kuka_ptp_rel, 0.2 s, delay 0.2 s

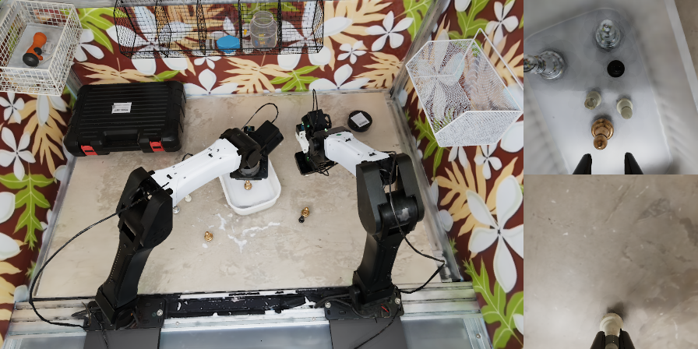R joints 13 109 73 -37 -1 -3, 398 -204 46, 28 9 -96, 29 -96 -1, 12. L joints -47 128 111 -60 -14 -44, 363 -25 87, 33 0 -95, -4 -100 -2, 24. Camera -111 -48 899, 50 -1 -87, -4 -100 -1

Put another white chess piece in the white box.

R: PTP_REL {A1 7.57, A2 1.76, A3 4.37, A4 -3.06, A5 2.54, A6 7.13}
R: GRIP(0.0)
L: PTP_REL {A1 -2.12, A2 -12.74, A3 -17.47, A4 4.38, A5 -0.63, A6 -2.24}
L: GRIP(29.1)
